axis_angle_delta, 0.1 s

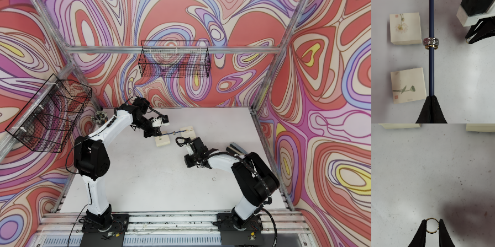R 300 -72 40, 35 42 -83, 45 -86 -24, 18. L 397 81 157, 7 -53 -85, -99 -15 2, 5. Camera -120 -60 878, 63 0 -77, -1 -100 0

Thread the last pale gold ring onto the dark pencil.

right position: 3.5 -0.3 6.2; rotation: 0.96 0.23 -0.15 22.8; gripper: 0.5
left position: 0.0 0.0 0.0; rotation: 0.13 0.33 0.94 0.1; gripper: 0.0
